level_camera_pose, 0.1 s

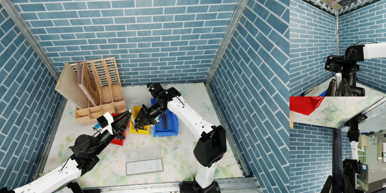R -54 628 322, -81 45 -37, 43 1 -90, 14. L -76 502 304, 70 -34 63, 67 2 -74, 8. Camera 888, -2 79 62, 100 2 0
R487657330419545463543501410014 L481626326570466563567502426008

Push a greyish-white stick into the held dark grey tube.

R487657330419545462543501410000 L481627326570465563567501426003
